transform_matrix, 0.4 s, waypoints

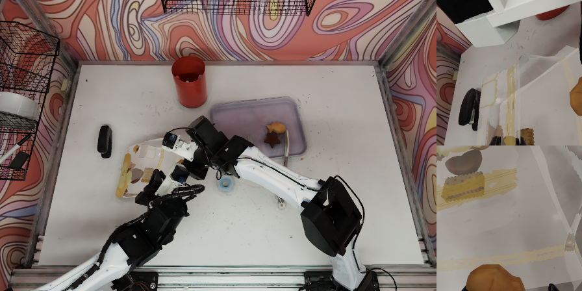R 326 134 88, 12 60 -79, 95 -31 -8, 53. L 277 199 141, 91 18 -36, -11 -76 -64, 12. Camera 34 34 906, 39 0 -92, 0 -100 0
right matrix: 0.292 0.949 0.123 0.326 0.738 -0.305 0.602 0.134 0.609 -0.085 -0.789 0.088; gripper: 0.053
left matrix: 0.390 -0.108 0.915 0.277 -0.628 -0.758 0.178 0.199 0.674 -0.644 -0.363 0.141; gripper: 0.012

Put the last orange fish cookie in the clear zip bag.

right matrix: 0.275 0.948 0.158 0.334 0.720 -0.312 0.620 0.164 0.638 -0.057 -0.768 0.088; gripper: 0.049
left matrix: 0.384 -0.102 0.918 0.277 -0.628 -0.757 0.179 0.199 0.677 -0.645 -0.355 0.143; gripper: 0.000
